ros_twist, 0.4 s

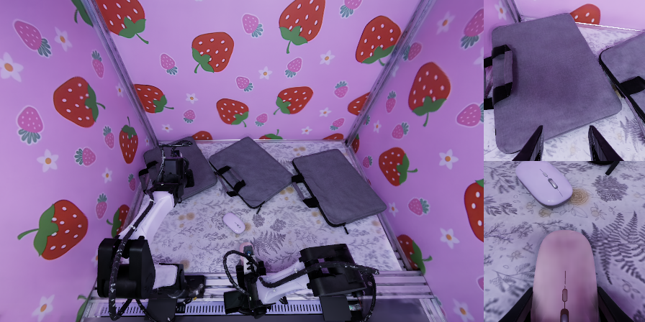R 81 42 14, 75 11 -65, 15 -99 1, 58. L 385 313 175, 74 13 -66, 17 -99 -1, 44. Camera -123 63 879, 64 0 -77, -1 -100 -1

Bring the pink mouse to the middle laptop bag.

right_twist: {linear: {x: -0.002, y: -0.006, z: 0.112}, angular: {x: -0.03, y: 0.02, z: 0.00}}
right_gripper: {position: 0.052}
left_twist: {linear: {x: 0.001, y: 0.000, z: 0.000}, angular: {x: 0.00, y: 0.00, z: 0.00}}
left_gripper: {position: 0.045}
